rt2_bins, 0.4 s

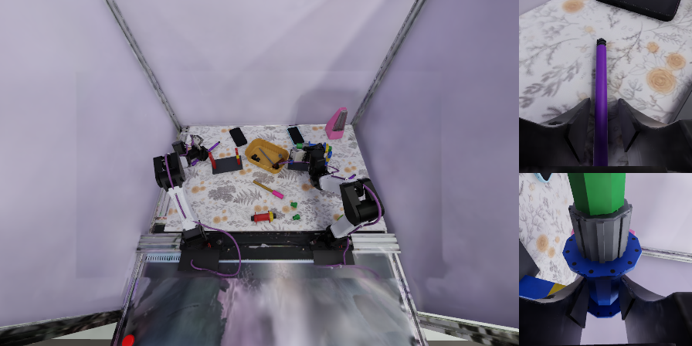R 444 -275 165, 96 -8 -26, 26 -3 97, 34. L 537 351 18, 73 -61 -32, -64 -77 0, 37. Camera -174 11 958, 51 2 -86, 1 -100 -2

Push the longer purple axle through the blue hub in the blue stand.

0 128 128 128 128 128 128 255 128 128 128 128 128 128 149
